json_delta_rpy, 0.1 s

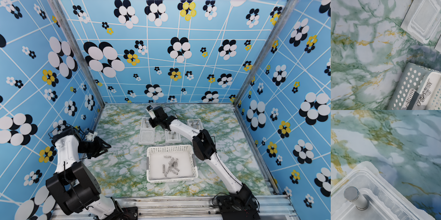R 560 117 57, 62 46 -64, 60 -80 0, 23. L 295 358 171, 27 -55 -79, 37 -70 61, 31. Camera -74 84 878, 66 -7 -75, -10 -99 1

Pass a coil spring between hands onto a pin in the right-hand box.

{"right": {"position": {"x": 0.2, "y": 0.0, "z": 8.4}, "rotation": {"roll": 0.4, "pitch": -0.5, "yaw": 0.0}}, "left": {"position": {"x": -2.0, "y": -6.8, "z": -2.1}, "rotation": {"roll": 0.9, "pitch": -0.1, "yaw": -1.2}}}
